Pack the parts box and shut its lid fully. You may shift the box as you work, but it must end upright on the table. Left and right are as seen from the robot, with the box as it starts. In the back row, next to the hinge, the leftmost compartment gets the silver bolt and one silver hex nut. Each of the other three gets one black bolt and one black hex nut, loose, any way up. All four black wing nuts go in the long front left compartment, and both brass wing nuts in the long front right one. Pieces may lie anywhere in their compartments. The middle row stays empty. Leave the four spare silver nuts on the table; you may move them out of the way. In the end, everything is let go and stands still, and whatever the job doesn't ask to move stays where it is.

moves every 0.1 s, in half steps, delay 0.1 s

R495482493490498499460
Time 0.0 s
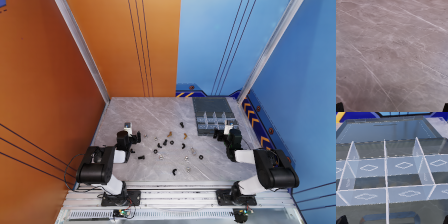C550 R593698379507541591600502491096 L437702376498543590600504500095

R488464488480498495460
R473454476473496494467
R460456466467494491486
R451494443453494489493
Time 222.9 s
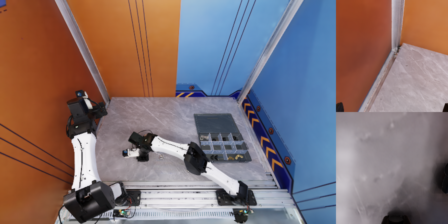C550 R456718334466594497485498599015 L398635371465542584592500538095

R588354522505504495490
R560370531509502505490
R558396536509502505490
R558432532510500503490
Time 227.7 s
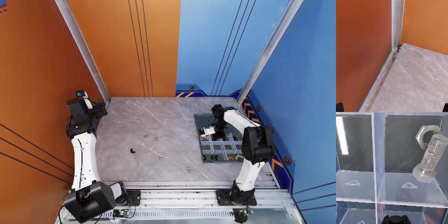C550 R578705364500600495497505600016 L398635371465542584592500538095

R511530524509498495490
R511520522509498495490
R511520520509498495490
R512520518507498495490
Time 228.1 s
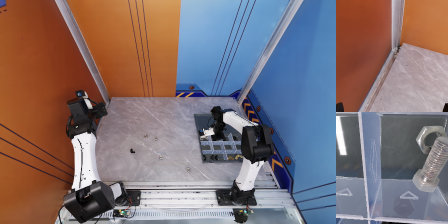C550 R578709364500600496497504600016 L398635371465542584592500538095

R512524518507498495490
R512524518507498495490
R512520518507498495490
R512514518505498495490
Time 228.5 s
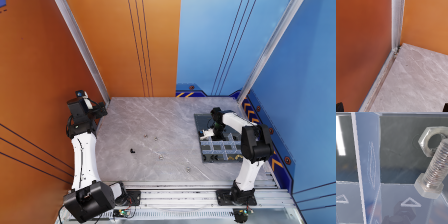C550 R578711364500600496497504600016 L398635371465542584592500538095

R511508520507498495490
R512506518505498495490
R512506518507500495490
R512506518505500495490
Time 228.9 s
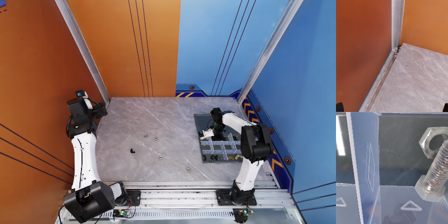C550 R578712364500600496497504600016 L398635371465542584592500538095

R512504516505500495490
R509504511
R505498509
R501496506
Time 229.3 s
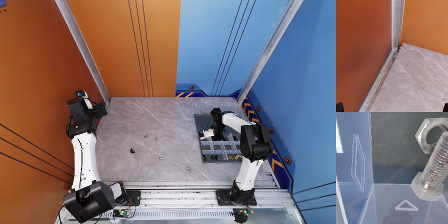C550 R579713365502600497497503600016 L398635371465542584592500538095

R499496504
R499496504
R497496504
R497496504
R497496504
hold
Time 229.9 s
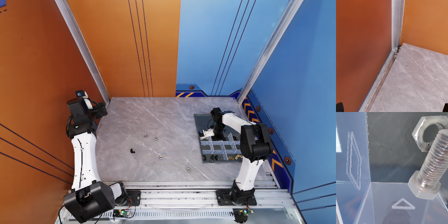C550 R579713366502600498497502600016 L398635371465542584592500538095

hold
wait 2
R498500498500500500514
R498500498500500500511
R498500498500500500509
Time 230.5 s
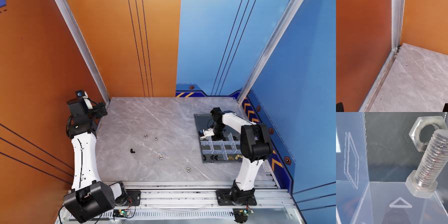C550 R579713366502600499497501600021 L398635371465542584592500538095

hold
hold
hold
R498456498500502502500
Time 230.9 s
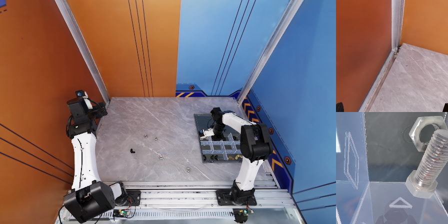C550 R579713366502600499497501600026 L398635371465542584592500538095

R498412498502502502500
R488396496503506505500
R477398489505508507500
R459426472503512510500
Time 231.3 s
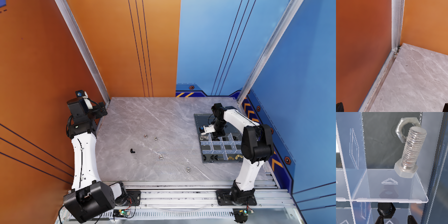C550 R579703369502600502498498600026 L398635371465542584592500538095

R440448465500514512500
R418468462500514514500
R408476465502516514500
R405484469506520515500
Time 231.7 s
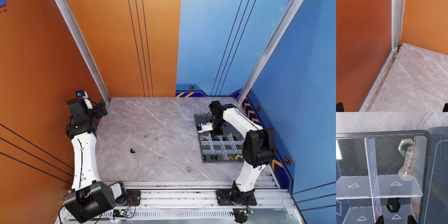C550 R570696366499600503502497600026 L398635371465542584592500538095

R431490474504518513500
R431494476504518515500
R426494480506520515500
R412494478508520517500
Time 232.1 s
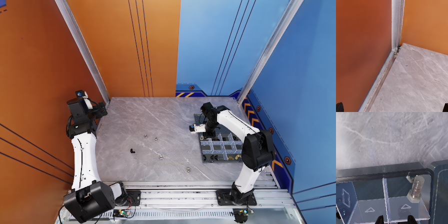C550 R559695362495600505509496599026 L398635371465542584592500538095

R422492479508516515500
R424492481508518517500
R422492483508520517500
R412494480508520517500
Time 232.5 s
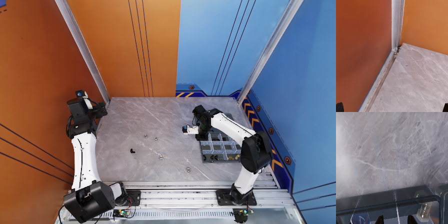C550 R547695358491599508515494599026 L398635371465542584592500538095

R424492483508516517500
R423494485508518517500
R421494485508520517500
R409494483507520519500
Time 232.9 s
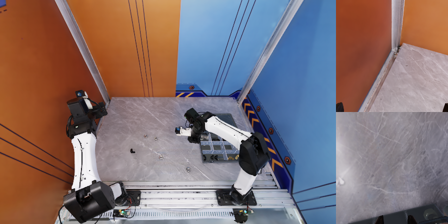C550 R535695355487598511522492597026 L398635371465542584592500538095

R423496485506516515500
R425498490506518515500
R420500495506520515500
R406500495508522517500
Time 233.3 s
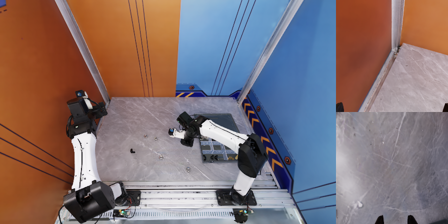C550 R524694351482597514528492596026 L398635371465542584592500538095

R417500499508516515500
R417496501508518517500
R415494502510520517500
R401494500509520519500
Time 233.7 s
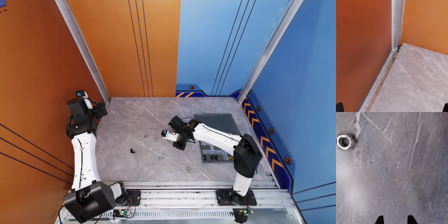C550 R513695348478596516535492594026 L398635371465542584592500538095

R415496498508516515500
R415498498508518517500
R413496500508520517500
R402494496509520519500
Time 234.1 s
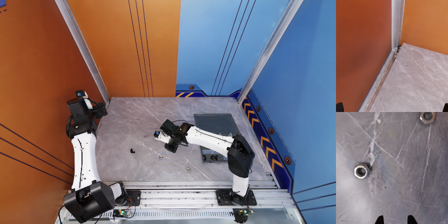C550 R501695345474595519541493591026 L398635371465542584592500538095

R413494498508516517500
R416494496508516517500
R413494500507518519500
R401494498509520521500
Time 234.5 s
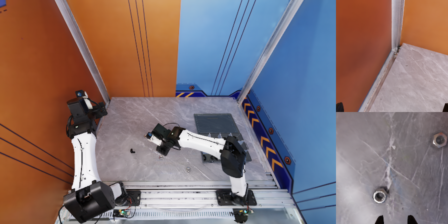C550 R489696342470593522546493588026 L398635371465542584592500538095

R414496496507516519500
R414498496507516519500
R411498500507518519500
R399500502507518521500
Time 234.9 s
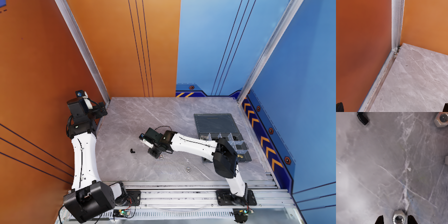C550 R477696340467591526552495585026 L398635371465542584592500538095

R415500498505516519500
R417510501505516519500
R418514507505516519500
R412516512507516521500
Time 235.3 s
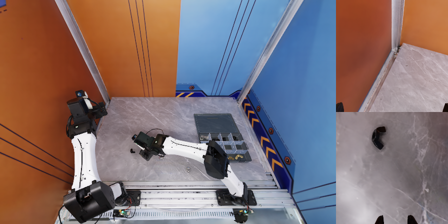C550 R465698338463588528557498582026 L398635371465542584592500538095

R418518509507514519500
R434518509506512517500
R445514515506512517500
R453510518506510515500
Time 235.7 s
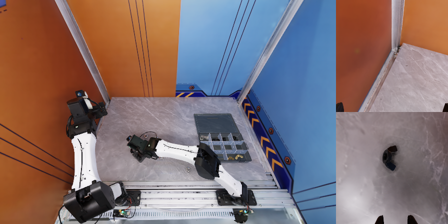C550 R456702338460586531561500579026 L398635371465542584592500538095

R457508518508510515500
R462508515506508513500
R464508513506506513500
R462506511506506513500
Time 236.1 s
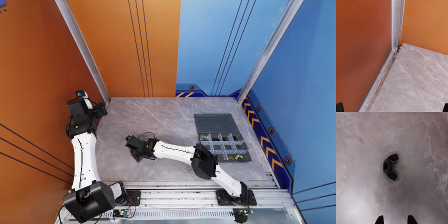C550 R453705340459585533564501577026 L398635371465542584592500538095

R462506511506504513500
R464506511506504513500
R469502508507504511500
R473498506507504511500
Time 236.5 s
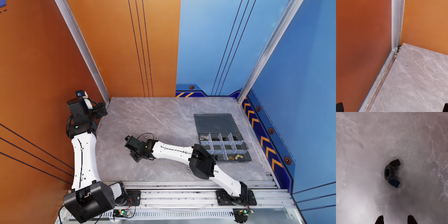C550 R451707340458584533565502576026 L398635371465542584592500538095

R475496507507502511500
R477494507507502509500
R477496505507502509500
R479496505505502509500
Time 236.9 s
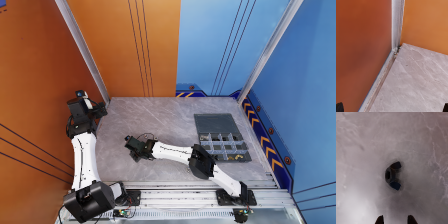C550 R450707341457584534565503576026 L398635371465542584592500538095

R481498503505502507500
R487498504503502505500
R494498503
R498498502
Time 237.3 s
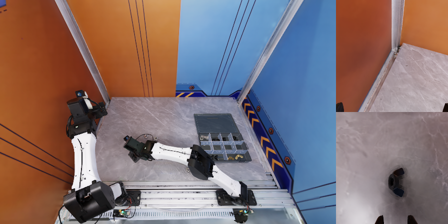C550 R448707341455582536566503575026 L398635371465542584592500538095

hold
hold
hold
R498504502500500500515
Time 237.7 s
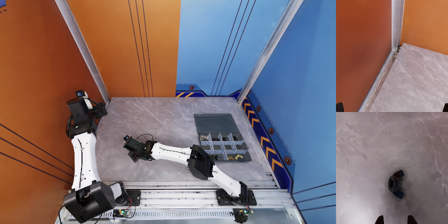C550 R448706341455581537566503575026 L398635371465542584592500538095

R495508505500500500515
R491514507500500500508
R491518509
R493520509
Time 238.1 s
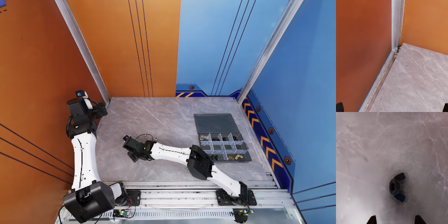C550 R446707342454581537566503575040 L398635371465542584592500538095

R495518509
R494514511
R494512513
R494514513
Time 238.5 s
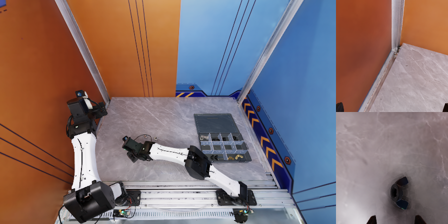C550 R445710342454581537566503575040 L398635371465542584592500538095

R499516510
R499520508
R499520508
R497520510
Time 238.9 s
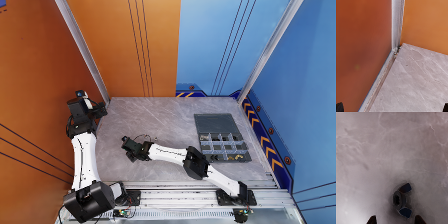C550 R443711343454580537566503575040 L398635371465542584592500538095

R499522510
R501524508
R503524508497498495500
R505524511497498495500
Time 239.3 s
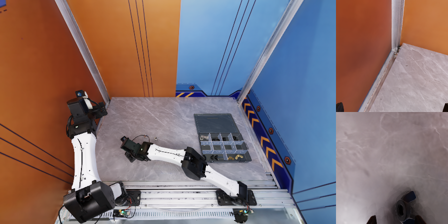C550 R440713344453580537566504575040 L398635371465542584592500538095

R505524511497498495500
R504524513497498494500
R505522511497498494500
R509518509497498494500
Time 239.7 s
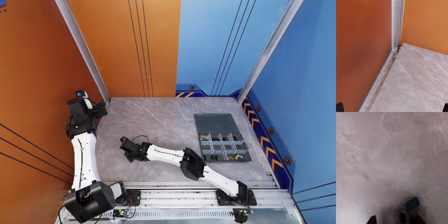C550 R439715345452580538566504575040 L398635371465542584592500538095

R515516508497498494500
R515512508497498494500
R515512508497498494500
R515512508497498494500
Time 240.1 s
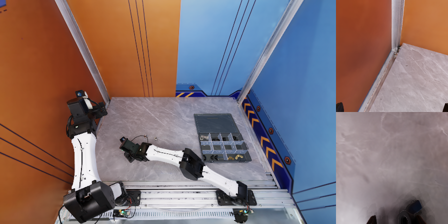C550 R439716345453580538566504575040 L398635371465542584592500538095

R513510508497498495500
R510508503
R504508499
R503506494
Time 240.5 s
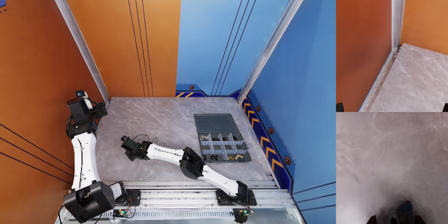C550 R440717347454581537566503575040 L398635371465542584592500538095

R501506492
R503506494
R503506496
R501504496
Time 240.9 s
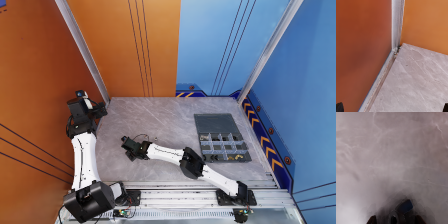C550 R440717346454581536565503576040 L398635371465542584592500538095

hold
hold
hold
R500500500500500500460
R500498498500500500460
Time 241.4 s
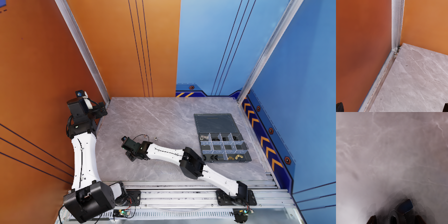C550 R440718347454581536566503575030 L398635371465542584592500538095

R500498498500500500480
R500498498500500500480
R502498498498500500480
hold
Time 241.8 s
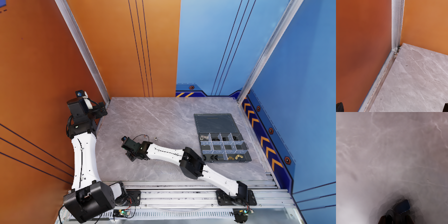C550 R440718347454581537566503575021 L398635371465542584592500538095

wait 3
R527462482494504497490
R554424463488510496490
R583396453483516494490
R589368456484520500490
R577368468487520508490
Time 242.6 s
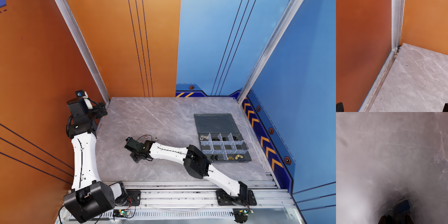C550 R452714341463587531569503572021 L398635371465542584592500538095

R572386478491518509490
R569414485491518507490
R549444493493514505490
R555458500493514505490
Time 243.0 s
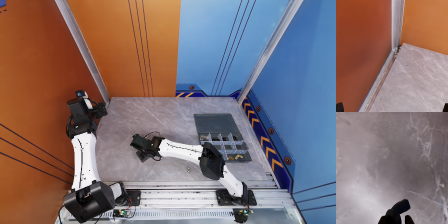C550 R465700335466590528574508567021 L398635371465542584592500538095

R563460509493516505490
R577456513493518505490
R552446515497514510490
R552448515497514510490
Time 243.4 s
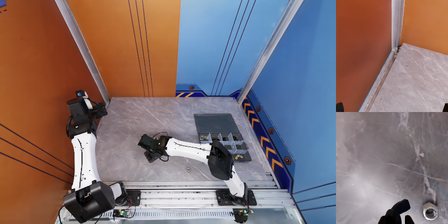C550 R477700334472593524579508561021 L398635371465542584592500538095

R557456512497514510490
R573466512495516505490
R557466514497514508490
R554462516497514508490
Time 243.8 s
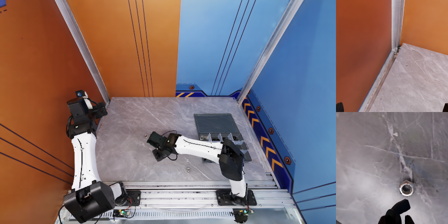C550 R489698334475594521582510556021 L398635371465542584592500538095

R559466514497514506490
R573470512495514503490
R559470512497512504490
R559470512497512504490
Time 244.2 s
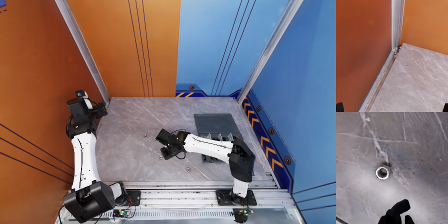C550 R501697334477596518586511550021 L398635371465542584592500538095

R563472511497512504490
R578476509496514501490
R561474511498512502490
R559472510498512502490
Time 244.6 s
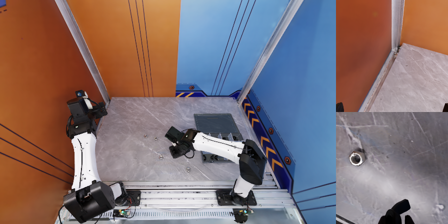C550 R513696334480597515590512543021 L398635371465542584592500538095

R565476509498510502490
R582480507496512497490
R565478509498508500490
R561478509498508500490
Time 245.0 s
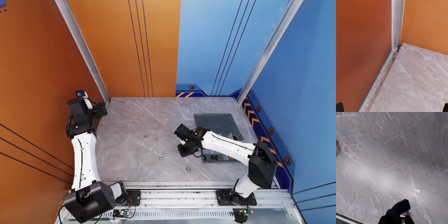C550 R525695335483598512593511535021 L398635371465542584592500538095

R568482507498508498490
R584484506497510495490
R566482507498506498490
R566482505498506498490
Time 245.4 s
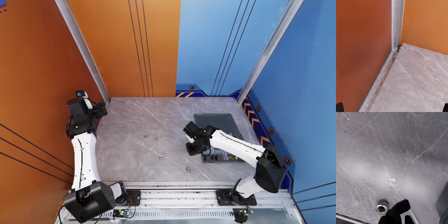C550 R537695335486599510595510528021 L398635371465542584592500538095

R570484506497506495490
R586486504495508493490
R568486503499506496490
R568486501499504496490
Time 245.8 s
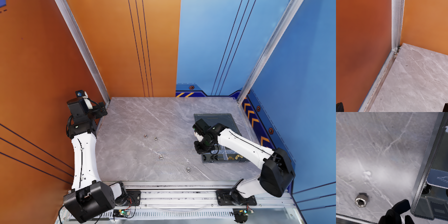C550 R549694336490599507597509521021 L398635371465542584592500538095

R570486502497504495490
R584486504495506493490
R568488503497504494490
R569490499497504494490
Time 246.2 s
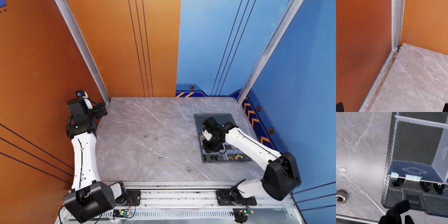C550 R561694336492600504599507514021 L398635371465542584592500538095

R575490500497504492490
R589492502497506492490
R568490501499504492490
R561502500499500492490
